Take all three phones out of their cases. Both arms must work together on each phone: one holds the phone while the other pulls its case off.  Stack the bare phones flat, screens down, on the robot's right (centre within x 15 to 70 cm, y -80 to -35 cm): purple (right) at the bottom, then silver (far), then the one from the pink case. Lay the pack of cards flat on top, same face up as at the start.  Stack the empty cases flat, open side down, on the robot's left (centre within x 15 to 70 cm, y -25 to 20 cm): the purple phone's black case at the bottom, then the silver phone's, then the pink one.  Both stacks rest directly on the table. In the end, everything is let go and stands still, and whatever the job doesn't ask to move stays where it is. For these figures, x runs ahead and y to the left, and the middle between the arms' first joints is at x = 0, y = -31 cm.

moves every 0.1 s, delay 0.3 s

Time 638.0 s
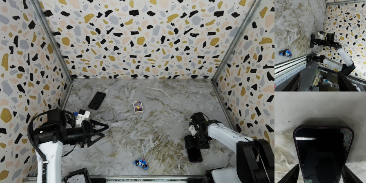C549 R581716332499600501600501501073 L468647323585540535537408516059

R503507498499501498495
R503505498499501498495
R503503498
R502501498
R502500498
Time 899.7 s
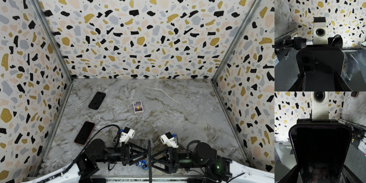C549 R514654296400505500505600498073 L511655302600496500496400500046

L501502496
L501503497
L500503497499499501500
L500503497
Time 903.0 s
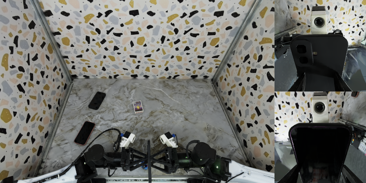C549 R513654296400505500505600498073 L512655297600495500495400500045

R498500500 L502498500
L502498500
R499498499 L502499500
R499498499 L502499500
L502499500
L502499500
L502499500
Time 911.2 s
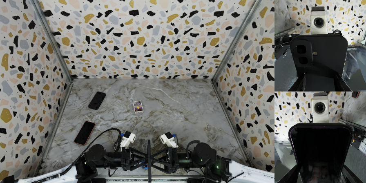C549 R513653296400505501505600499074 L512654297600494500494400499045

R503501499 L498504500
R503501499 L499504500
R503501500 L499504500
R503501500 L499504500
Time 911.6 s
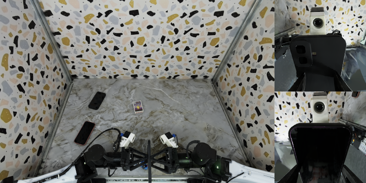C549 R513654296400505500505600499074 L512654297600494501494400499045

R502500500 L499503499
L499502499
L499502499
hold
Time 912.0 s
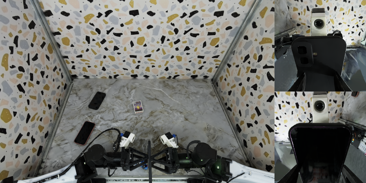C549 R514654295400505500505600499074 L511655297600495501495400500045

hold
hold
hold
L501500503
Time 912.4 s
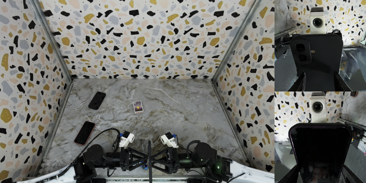C549 R514654295400506500506600498074 L511654297600495500495400500045

L501501505
L501500507
L501498507
L501496506
L501493505501502497500
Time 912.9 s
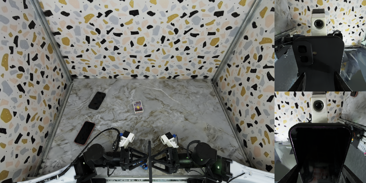C549 R514654295400506500506600498074 L511655298600496501496400500045

L501491505501502497500
L501490505501502496500
L501489505501501496500
L501488505502501496500
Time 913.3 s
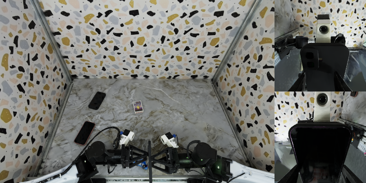C549 R514654295400506500506600498074 L511657301600498501498400501045

L501488505502501496500
L501487506502501496500
L502487506502501496500
L502486506502501495500
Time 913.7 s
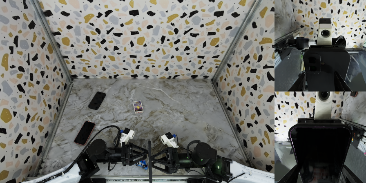C549 R514654295400506500506600498074 L511658303600499501499400502045

L501486506502501495500
L501486506502501495500
L501486506502501496500
L502486506503502496500
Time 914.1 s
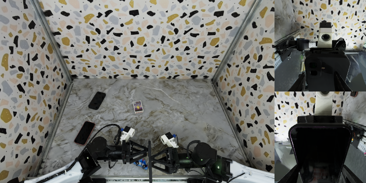C549 R514654295400506500506600498074 L511658305600499501499400503045

L501487506503501496500
L501488506503501496500
L501488503502501496500
L501487501502501496500
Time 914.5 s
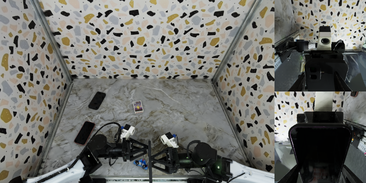C549 R514654295400506500506600498074 L511658308600498501498400503045

L501487500503501496500
L501488500503501496500
L501489501502501497500
L501489501502500497500
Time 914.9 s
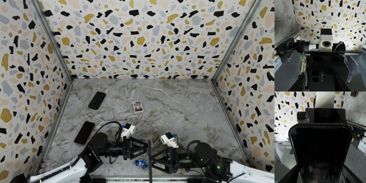C549 R514654295400506500506600498074 L512658309600498501498400504045

L501491501502500497500
L500494500
L500498500
hold
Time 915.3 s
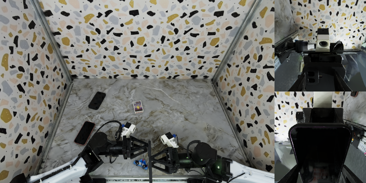C549 R514654295400506500506600498074 L512656309600496500496400502045

hold
hold
hold
L501501500
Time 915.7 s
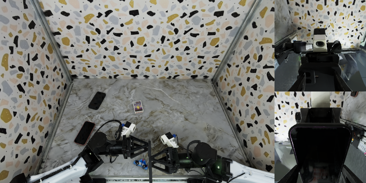C549 R514654295400506500506600498074 L512655309600495500495400501045

L503501500
L504501500
L504500500
L503498500
L503497500
L502498500
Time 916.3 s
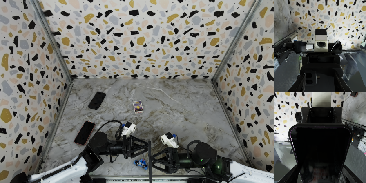C549 R514654295400506500506600498074 L512656309600496500496400502045

L502498499
L502498499
L502498499
L502498499
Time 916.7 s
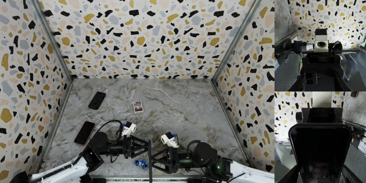C549 R514654296400506500506600498074 L513656310600495500495400502045

L502498499
L501499499
R499501499 L501498498
R499502499 L501498498
R499502499 L501498498
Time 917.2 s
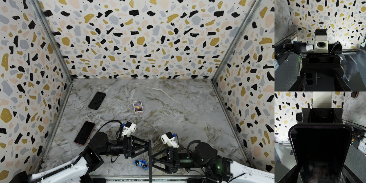C549 R514654296400505501505600498074 L513655310600495501495400502045

R499501499 L501499498
R499501498 L502498498
R500501498 L503499498
R499501499 L504498498
R499502499 L505497498
R499502498 L504497498
R499501498 L502497498
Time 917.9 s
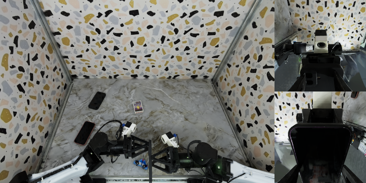C549 R514653296400505501505600498074 L513655310600495502495400501045

R499502498 L501498497
R499502498 L501498497
R500501498 L501498497
R500501498 L501498497
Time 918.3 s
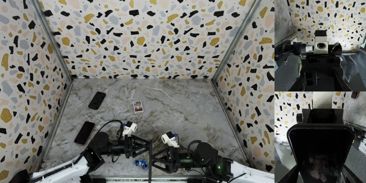C549 R514653296400505501505600499074 L514655310600495502495400502045

R499502498 L501498497
R499503497 L501498497
R499502497 L501498497
R499502497 L501498497
R499502498 L501498497
R499502498 L501498497
R499502498 L501498497
R499502498 L502497497
R499502499 L503497497
R499502499 L504497497
R499502498 L505497497
R499501497 L503497497
R499501497 L502498497
R499501497 L501498496
R499500497 L502499496
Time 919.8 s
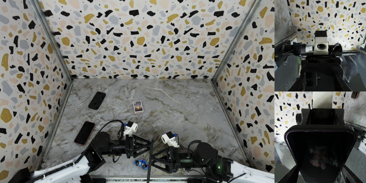C549 R514653296400505502505600498074 L515655311600495502495400502045

R499500497 L501499496
R499501497 L502500496
R499500497 L501499496
R499500497 L501499496
R499500497 L501499496
R500500497 L501500496
R500500497 L501500496
R499501497 L501499496
R499502496 L501500496
R499501496 L503500496
R499501497 L504499496
R499501497 L505499496
R499501497 L505497495
R499501496 L504497495502503500500
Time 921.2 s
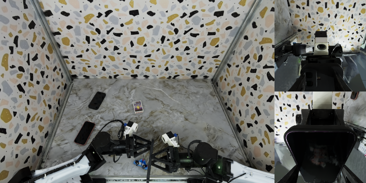C549 R515653297400505502505600498074 L515655311600495503495400502045

R499501496 L503497495502503500500
R499500496 L502497495501503500500
R499500495 L502500495
R499500495501497500490 L502500494
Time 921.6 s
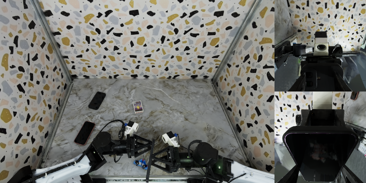C549 R515653297400505503505600498074 L516655311600495503495400502045

R499501495501497500490 L502500494
R499501495501497500490 L502500494
R499501495501497500490 L502500495
R499500495501497500490 L502500495
R499501495501497500490 L502500494
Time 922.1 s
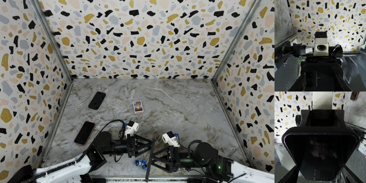C549 R515653297400505503505600498074 L516655311600495503495400502045

R499501495501497500490 L501500494
R499501495501497500490 L501500495
R499501495501497500490 L501500494
R499501495501497500490 L499500494
R499501495501497500490 L496501495
R499500495501497500490 L493501494
R499500495 L491501494501503500500
R499501497 L489502495
R499503499 L488505496
R500505501 L487508498
R500503501 L487513499498501503500
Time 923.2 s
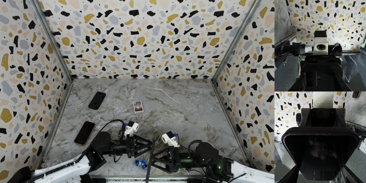C549 R515652296400504500504600499074 L516654310600494502494400501045

L490516500496500504500
R501502501 L493519500495500505500
R501501501 L495521500495500505500
R501501501 L496521501495500505500
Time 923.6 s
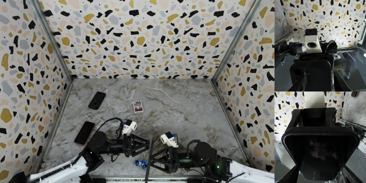C549 R514654296400505500505600499074 L513650309600491500491400497045

R501502501 L496521501495500505500
R500503501 L496521501495499505500
R500503501 L496518501496499504500
R500504501 L497511500497500503500
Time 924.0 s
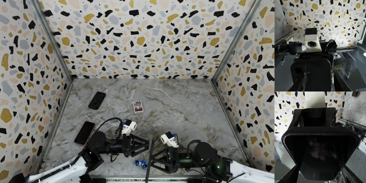C549 R514653295400505499505600499074 L513650309600491499491400497045

R500504501 L498504500
R500503501
R500503501
R500503501
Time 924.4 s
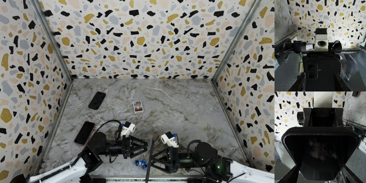C549 R514653295400505499505600499074 L511655309600495500495400501045

R500502500
R500502500
R500502500
hold
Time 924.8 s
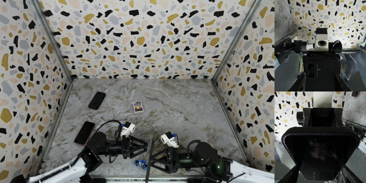C549 R514653296400505500505600499074 L511655309600496500496400502045

hold
L501499498
L501499496
L501499494
L501500493
L501501493
L501503494
L501503495500498501500
L501503496
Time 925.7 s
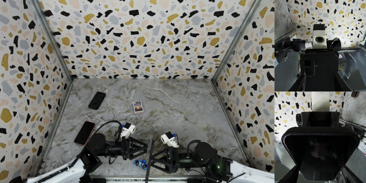C549 R514653296400505500505600499074 L511654307600495498495400501045

L501503496500497501500
L501504496501497501500
L501504496501497501500
L501504497501497501500
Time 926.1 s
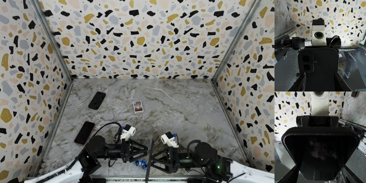C549 R514653296400505500505600499074 L511654304600494498494400501045

L502503496501497501500
L502503496501497501500
L501503496501497501500
L501503497502497501500
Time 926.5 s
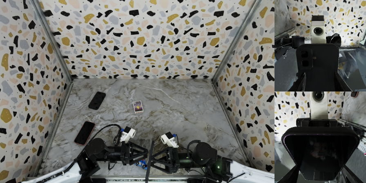C549 R514654296400506500506600499074 L511654302600494498494400501045

L501503497502497501500
L501503497502498501500
L501503496501498501500
L501503496501497501500
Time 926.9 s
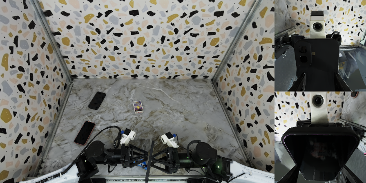C549 R514654296400506500506600499074 L511654299600494499494400501045

L501503498501498501500
L501503501502497501500
L501503503502497501500
L501503503502498501500
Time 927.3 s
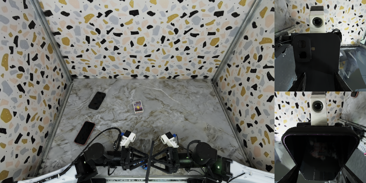C549 R514654296400506500506600499074 L511653297600494498494400501045

L501502502
L501502502
L501502501
hold
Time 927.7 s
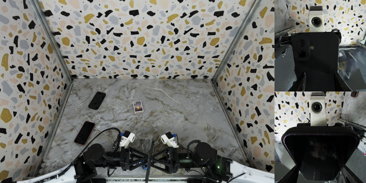C549 R514654296400506500506600499074 L511653297600494499494400500045

hold
hold
hold
hold
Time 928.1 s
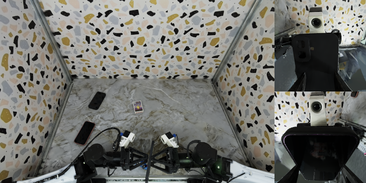C549 R514654296400506500506600499074 L511653297600494500495400498045

hold
hold
L500500500
L500501500499500500500
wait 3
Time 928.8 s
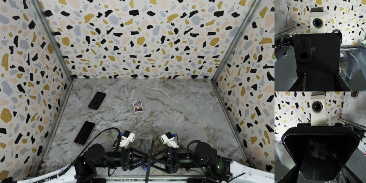C549 R514654296400506500506600499074 L511654297600495500495400499045

hold
hold
L499498500499500498500
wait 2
L500496500
L500496500
